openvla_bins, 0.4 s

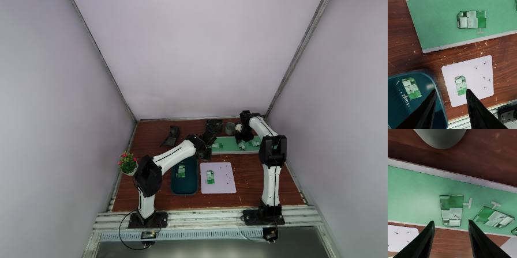R 339 90 987, 3 63 77, 97 -20 12, 55. L 61 169 848, 19 42 89, 97 6 -24, 50. Camera 898, -3 -64 -77

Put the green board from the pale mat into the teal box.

128 128 128 128 128 128 167 158 160 134 104 116 121 149
